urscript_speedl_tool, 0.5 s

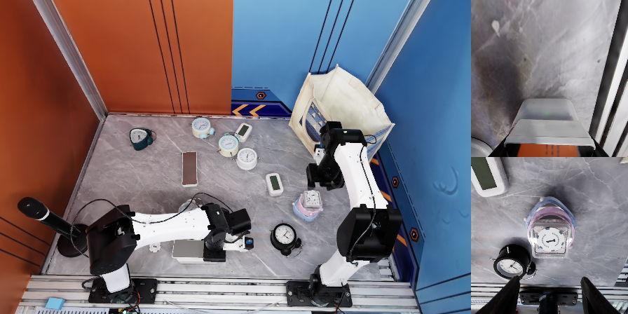R 295 782 429, 0 100 -2, 100 0 0, 58. L -39 905 258, -2 100 -1, -2 -1 -100, 58. Camera 964, 2 82 57, 100 -3 0

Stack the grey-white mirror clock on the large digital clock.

speedl(in_tool([0.000, 0.000, 0.000, 0.00, 0.00, 0.00]), a=5) # right
rq_move(95) # right
speedl(in_tool([0.001, 0.000, 0.000, 0.00, -0.01, 0.00]), a=5) # left
rq_move(25) # left
